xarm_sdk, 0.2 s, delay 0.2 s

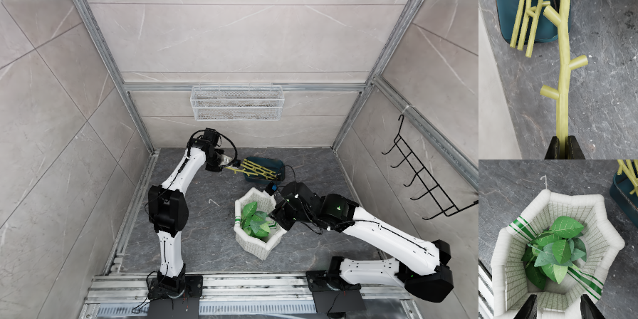R 183 -70 249, 41 43 -80, 72 -70 0, 37. L 457 132 187, 35 -29 -89, -88 23 -42, 8. Camera -127 77 902, 65 -3 -76, -4 -100 1
right.set_servo_cartesian([183.4, -69.8, 248.6, -179.7, -36.6, 45.7])
right.set_gripper_position(339)
left.set_servo_cartesian([456.7, 131.6, 187.3, -154.9, -10.1, -109.2])
left.set_gripper_position(77)

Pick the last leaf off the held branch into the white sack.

right.set_servo_cartesian([183.6, -68.8, 249.5, -179.5, -36.9, 45.9])
right.set_gripper_position(347)
left.set_servo_cartesian([494.3, 81.9, 169.2, -151.2, -9.9, -107.8])
left.set_gripper_position(0)
